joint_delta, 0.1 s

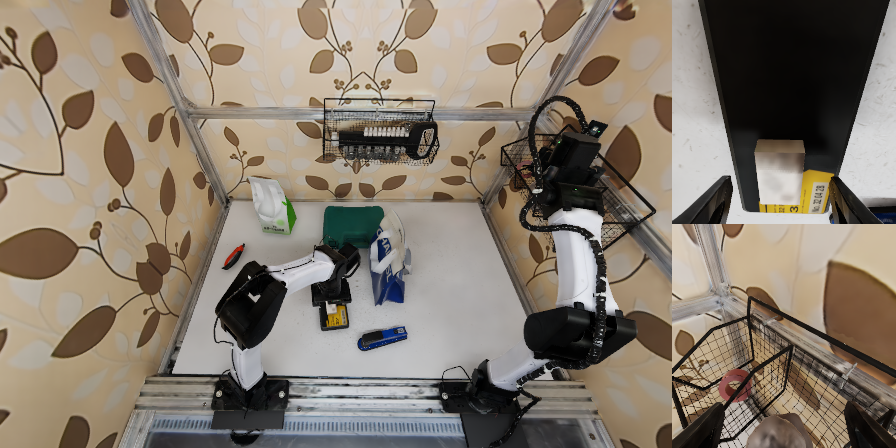R joints -14 94 109 -31 31 8, 438 -497 454, 68 -69 -24, -71 -71 2, 84. L joints -41 106 72 -56 0 -48, 250 94 54, -2 0 -100, 13 -99 -1, 70. Camera -117 71 888, 64 1 -77, 1 -100 -1

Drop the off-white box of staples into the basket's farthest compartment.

R587436483416517520501 L551430518425491574508
